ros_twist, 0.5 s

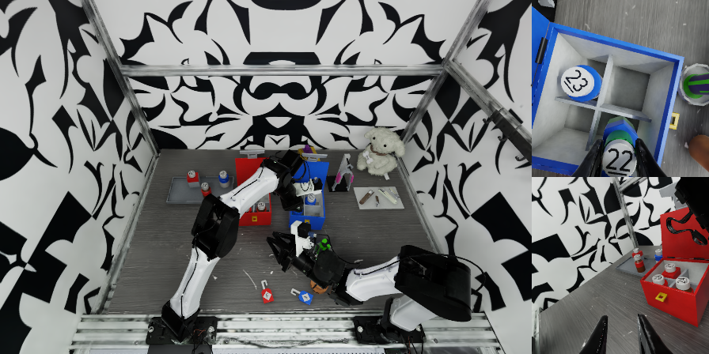R 216 38 176, 65 76 0, 72 -61 -35, 25. L 379 -58 99, 3 -46 -89, -99 -15 5, 27. Camera -128 72 892, 63 -1 -78, -1 -100 1

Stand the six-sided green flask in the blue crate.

right_twist: {linear: {x: 0.000, y: 0.000, z: 0.000}, angular: {x: 0.00, y: 0.00, z: 0.00}}
right_gripper: {position: 0.025}
left_twist: {linear: {x: 0.001, y: 0.000, z: -0.030}, angular: {x: -0.01, y: 0.00, z: 0.00}}
left_gripper: {position: 0.022}
